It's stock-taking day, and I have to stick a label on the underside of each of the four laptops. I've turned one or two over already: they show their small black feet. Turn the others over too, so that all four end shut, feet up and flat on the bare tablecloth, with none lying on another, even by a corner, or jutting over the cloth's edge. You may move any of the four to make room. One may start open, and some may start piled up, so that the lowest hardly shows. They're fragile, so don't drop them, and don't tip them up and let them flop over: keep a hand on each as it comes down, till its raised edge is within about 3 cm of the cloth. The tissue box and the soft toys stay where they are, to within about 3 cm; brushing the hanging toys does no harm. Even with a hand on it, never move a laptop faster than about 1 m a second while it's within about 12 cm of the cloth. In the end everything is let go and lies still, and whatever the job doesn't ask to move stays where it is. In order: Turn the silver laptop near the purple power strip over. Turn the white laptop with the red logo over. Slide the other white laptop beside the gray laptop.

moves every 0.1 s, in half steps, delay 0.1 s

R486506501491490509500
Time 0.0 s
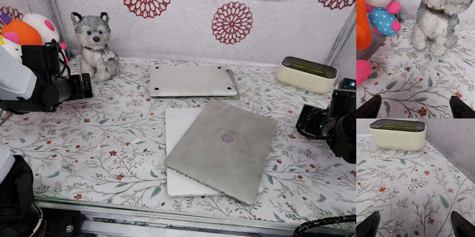C540 R606594364544541580588497453093 L423589390484544588598497520093

R472510504483478518500
R458512506478468526492
R453510510477464532492
R444516505473462537492
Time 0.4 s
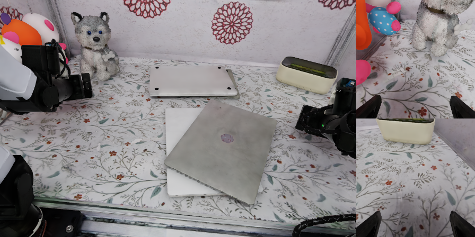C540 R603595364533549581592501461088 L423589390484544588598497520093

R440522497471462539500
R439516489474462543494
R440508483474464544500
R440496479476468548494
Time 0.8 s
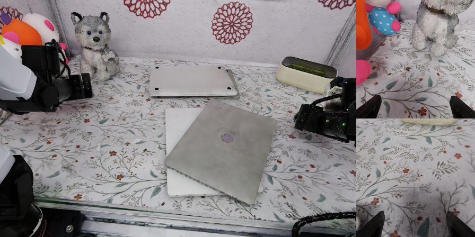C540 R597598364511563577596514475080 L423589390484544588598497520093

R438486477478468550500
R437484473483470552494
R439484469483472554500
R439484467485474556494
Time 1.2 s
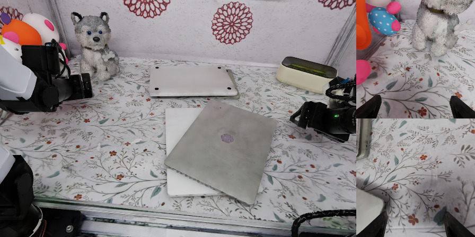C540 R591597361486570570593534484072 L423589390484544588598497520093

R439478467485476558500
R440476463487478557494
R442476459485478560500
R442478455485480560494
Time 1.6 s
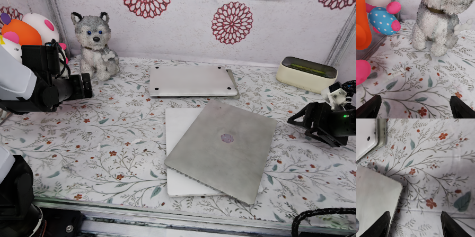C540 R584596356463569563583555489065 L423589390484544588598497520093

R444478453485480562500
R441476451485482562494
R445472451487482559500
R457472466492486545500
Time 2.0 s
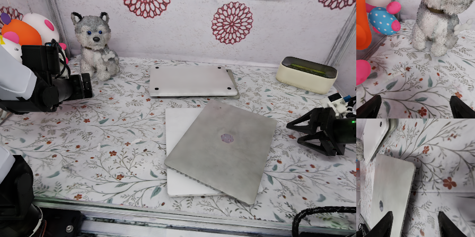C540 R578596349442561554566574487058 L423589390484544588598497520093

R459470470494488543500
R463470473495490539500
R466470475495492539500
R472474478497492532500
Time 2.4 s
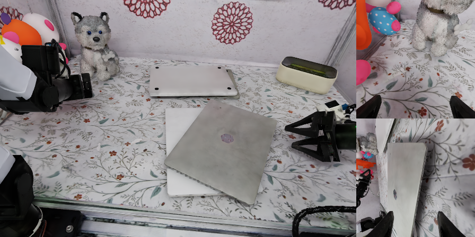C540 R573594345430552549552584485057 L423589390484544588598497520093

R474476482497494530493
R474478482495494529493
R474476484495496529500
R476478482495496529500
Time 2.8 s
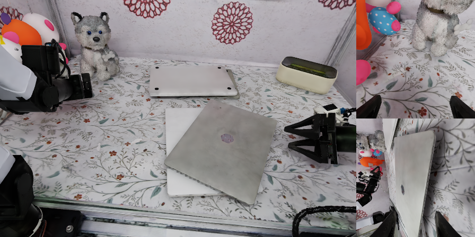C540 R571593343424545547543589484051 L423589390484544588598497520093

R476478482495496529500
R476482482494496527500
R483482485496496520500
R485484489497498516500
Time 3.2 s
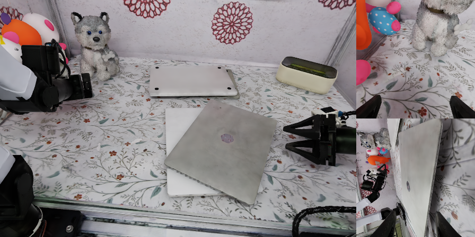C540 R569591341420540545536592483051 L423589390484544588598497520093

R489486491497498514500
R489486493499498512500
R491488493499498512500
R491488493499498510500
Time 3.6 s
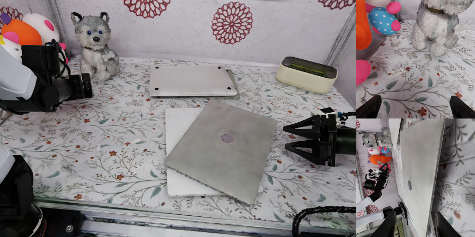C540 R568591341419538544534592483051 L423589390484544588598497520093

R493490495499500508500
R496492496499500506500
R498494498
hold
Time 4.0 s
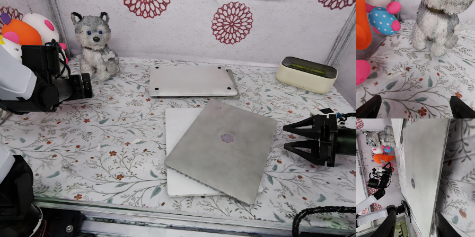C540 R567590340417535543530594482051 L423589390484544588598497520093

hold
hold
hold
R506520518508502495500
R511540531513504493500
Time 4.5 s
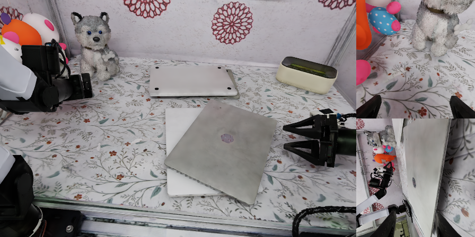C540 R567590340417535543529594482051 L423589390484544588598497520093

R503552536512506495500
R497552536506508497500
R478530542504506498500
R466512549506508497500
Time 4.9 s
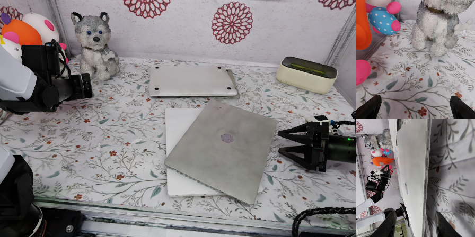C540 R566597342418534546529594482051 L423589390484544588598497520093

R458502548504506498500
R458502544502508498500
R464502541502508496500
R465504533500508496500
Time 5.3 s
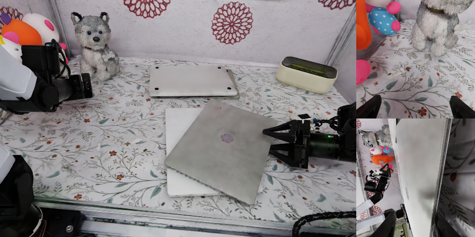C540 R558598345416533543528594482051 L423589390484544588598497520093

R470498523498506496500
R471492515496502500500
R479460514502500502487
R483428512510496503487
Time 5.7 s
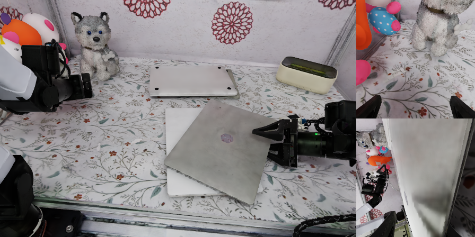C540 R553600346417537541529593476048 L423589390484544588598497520093

R485412517518496502476
R486412525520496500482
R488436525514498499469
R490454523510498495478
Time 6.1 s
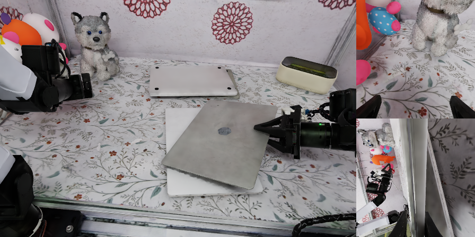C540 R551591347416535542529594480019 L423589390484544588598497520093

R492468519499500492484
R495480514491504491485
R493458511489504489485
R491438507487504489485
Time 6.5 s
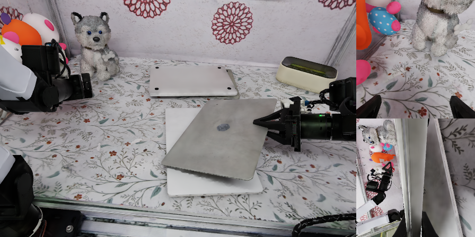C540 R550587348417538541533592481015 L423589390484544588598497520093

R493402517499504494490
R494370527514500501490
R493384529523498506490
R487398529527494510490
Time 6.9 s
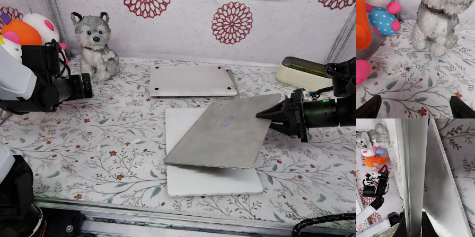C540 R551581348422548540540587472015 L423589390484544588598497520093

R484414526529492511490
R484420526529492513490
R483416530531490513490
R483414532535490513490
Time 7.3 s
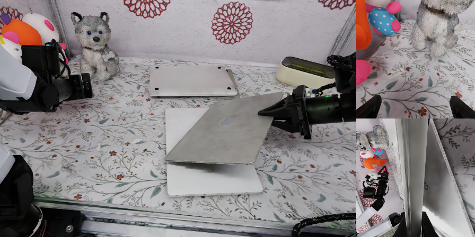C540 R551580347423550539540586469015 L423589390484544588598497520093

R483416530535490513490
R482428524533490513490
R483446516527488512490
R485464509519490510490
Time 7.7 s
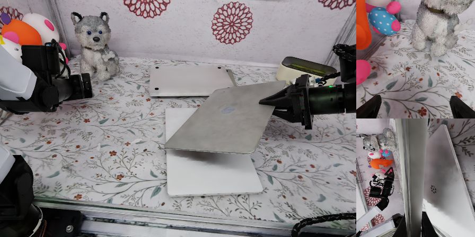C540 R551573350422545543538589476015 L423589390484544588598497520093

R489476507515492507490
R495484507510496503490
R499492506508498499490
R503498506
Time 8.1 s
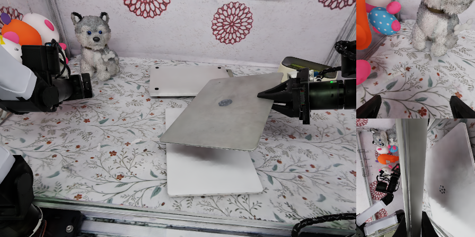C540 R549569351418539542535592483015 L423589390484544588598497520093

R502502504
R502502504
R502504504
R502504502
R502504502
R502504502
R522466522503510486490
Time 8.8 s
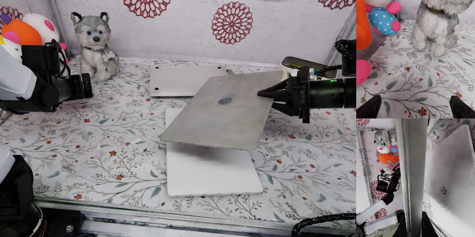C540 R549569351418539543535592485015 L423589390484544588598497520093

R544428540508520473490
R565396554513528463490
R579390553516534456490
R592412540510538453490
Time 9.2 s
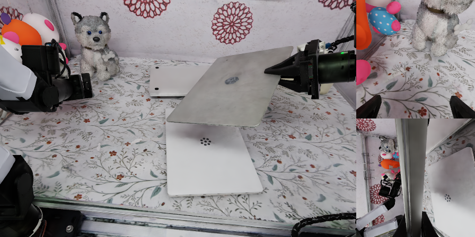C540 R553554358424542550543590491015 L423589390484544588598497520093

R597432530502540452490
R598452521500542450490
R598462523500542450490
R576490517520508430490
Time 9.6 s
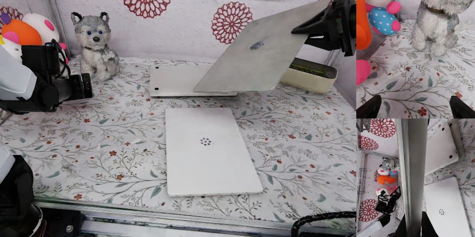C540 R564536364442549565559580492015 L423589390484544588598497520093

R557512511538476408490
R541524506555448391490
R530524503564434380490
R527514508571424375490
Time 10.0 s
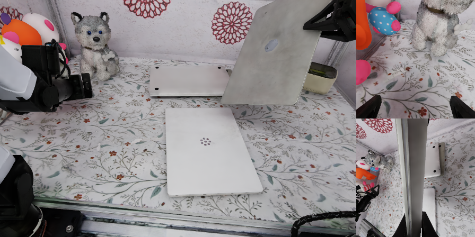C540 R569535365452555568583553516015 L423589390484544588598497520093

R527510512575422373490
R527508512577420373490
R527508512579418371490
R525508512579418371490
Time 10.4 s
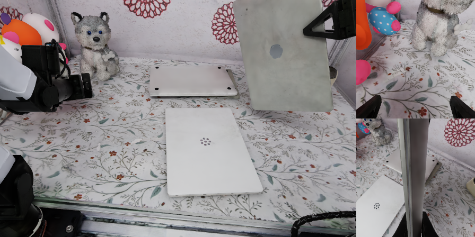C540 R569535365452556568579493561015 L423589390484544588598497520093

R525508512579416371490
R552518521556448387490
R577526533536480404490
R598546535521508422490
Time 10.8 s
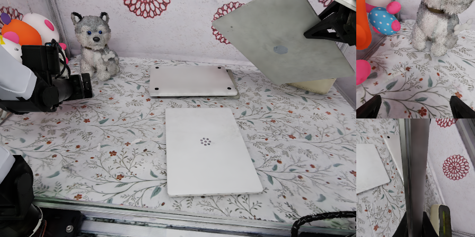C540 R570536365453557568533440573015 L423589390484544588598497520093

R609562534516524432490
R603562529513528443490
R597566505511532445490
R589556486513532447490
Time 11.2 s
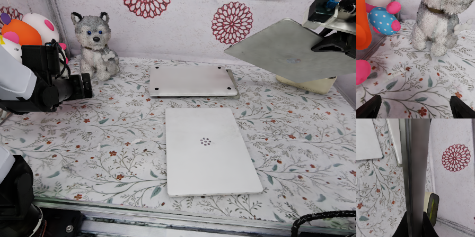C540 R579546367470564570518432571015 L423589390484544588598497520093

R583540481517532448490
R586518496516530454490
R590504520512530459490
R589496534513528463490
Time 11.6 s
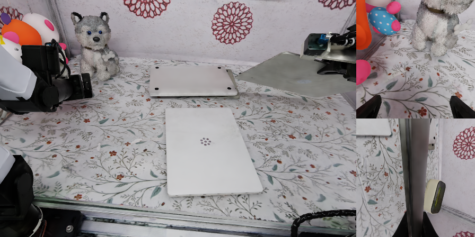C540 R585555362484569571513431571015 L423589390484544588598497520093

R587500534509526465490
R581500529507526469490
R575498525507524471490
R568492524507522471490
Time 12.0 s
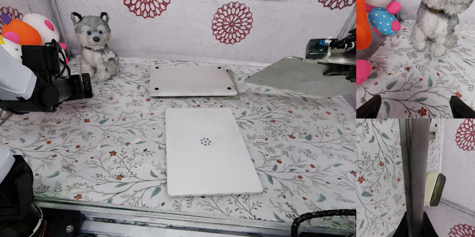C540 R590558364491571570512431571015 L423589390484544588598497520093

R568488524510522473490
R568486524510522473490
R568484524510522473490
R564482522510520473490
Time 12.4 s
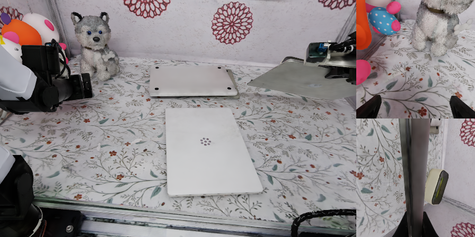C540 R593560365494572569512432572015 L423589390484544588598497520093

R560478521512520473490
R556474519512518475490
R554472517514518475490
R552472517514518475490
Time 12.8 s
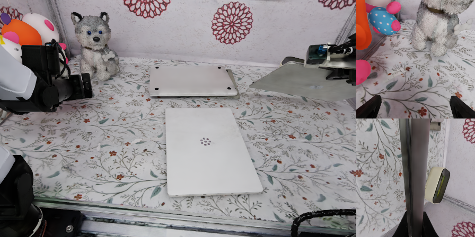C540 R594561366495573568511433573015 L423589390484544588598497520093

R552472517512518477490
R550474516512518477490
R543478512510516481490
R533482509507514483490
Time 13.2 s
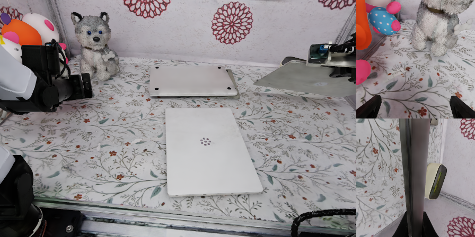C540 R597559367501571571510430570015 L423589390484544588598497520093

R522488504503510490490
R514492501501506492490
R508496499
hold
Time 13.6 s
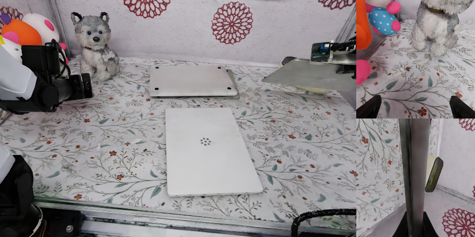C540 R600558368508569572509428568015 L423589390484544588598497520093

hold
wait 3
R498528498
R498556498
R498584498
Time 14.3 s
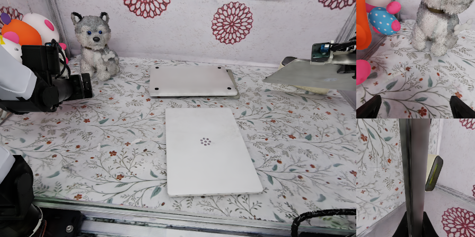C540 R601558369509568573509427568015 L423589390484544588598497520093

R497606492
R497592490494500503490
R497568494
R500546502
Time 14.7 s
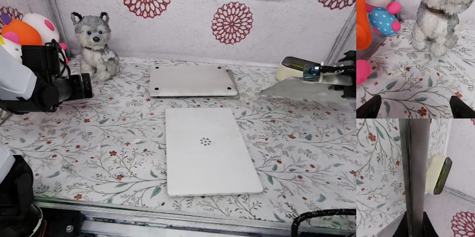C540 R601570367509569571509428569015 L423589390484544588598497520093

R501540506
R497566488490502505514
R489594467475502508506
R488608453467502511500
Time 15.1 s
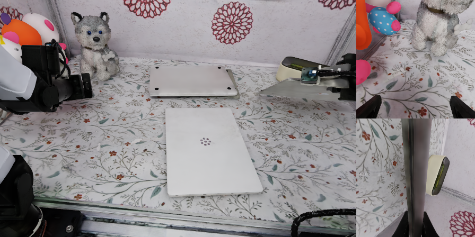C540 R602569370510564576507423564021 L423589390484544588598497520093

R482632433457502514504 L516502495497506492500
R481640427451502516507 L516502495497506492500
R481638425449502517505 L514502495497504494500
R481632425453502516500 L527500492497508488500
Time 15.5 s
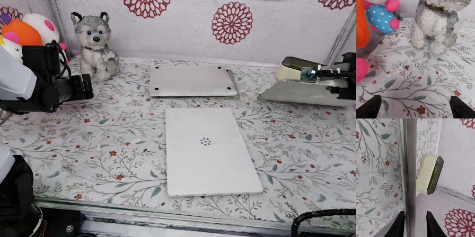C540 R602570371511561578507421561028 L423590390485546588598496519093

R479628426453502516509 L524498494497508488495
R479628428453502516508 L518496494499506490495
R478644416455502516500 L525500490497508486500
R481638417455502514500 L523500492497506488500
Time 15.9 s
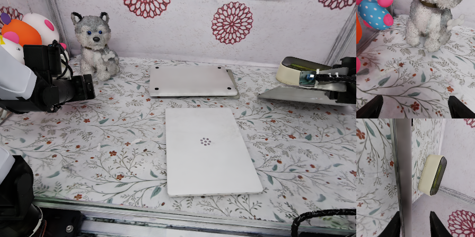C540 R602572370510562577507422562037 L426591389490547587598492516088

R479632420455502514500 L517498492497506492500
R478634416459502514500 L527500490495508488500
R481624419461502514508 L521500490497508488500
R483622419459502514508 L519496492499506490500
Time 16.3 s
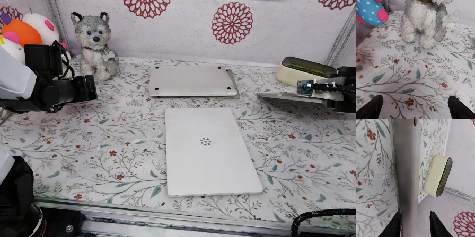C540 R601578367510564576507423563039 L429591388494549587598488513088

R479634418459500514505 L527500490497508486500
R481624423461502514500 L523500490495508488500
R481622423459502514500 L519500492497506490500
R481634419459502514500 L527500490495508486500
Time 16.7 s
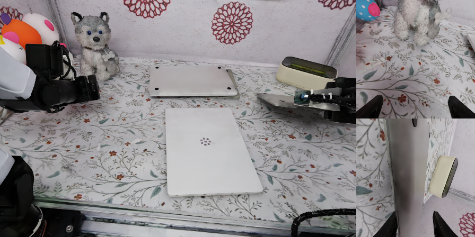C540 R600583365510564576507424564045 L432591387499551586598484510088

R481626423461502514508 L523500492497508488495
R481626421459502514508 L517498492497506492495
R481642421457502514505 L525498490497508488500
R481632425459502514500 L521496490497506488500
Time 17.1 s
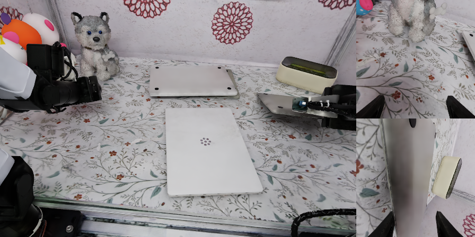C540 R600586364510564576507423564053 L434592386504553585598480508084

R481628425459502514500 L519496492497506490500
R481636421459502514500 L527498488495508486500
R483624425463502513500 L523498490495508488500
R481622423461502514500 L519496492497506492500
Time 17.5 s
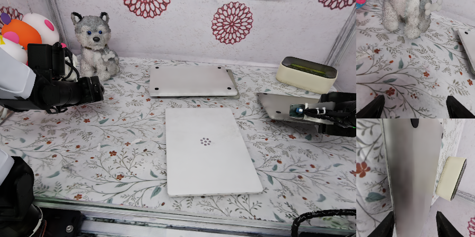C540 R600592363510565576507424564054 L437593385509554584597476506084

R481614421461502514500 L527496490497508486500
R481612421463502513500 L541498486494512480500
R477614398461502515500 L552498479492516477495
R477610398459500516500 L541498482492514481495
